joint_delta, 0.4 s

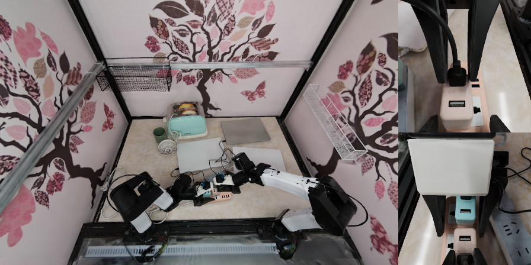R joints 37 81 41 -22 -42 -52, 169 -37 96, -13 74 -66, 99 16 -2, 20. L joints -46 95 14 53 33 15, 159 2 53, 11 -91 -40, -99 -13 1, 49. Camera -123 63 877, 64 -1 -77, -2 -100 -1

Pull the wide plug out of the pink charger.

R504500493514516511499 L502510505519493495501
